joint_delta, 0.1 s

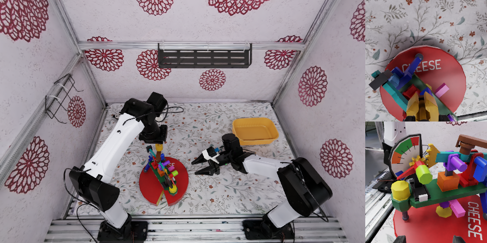R joints 28 92 42 16 -74 -33, 212 -3 160, -27 95 -17, 96 27 0, 40. L joints -27 96 107 -89 2 -21, 287 155 254, 18 -13 -97, -12 -99 11, 20. Camera -129 61 885, 64 -1 -77, -1 -100 0

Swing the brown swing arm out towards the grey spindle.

R500500500500500500499 L470520515493492677499
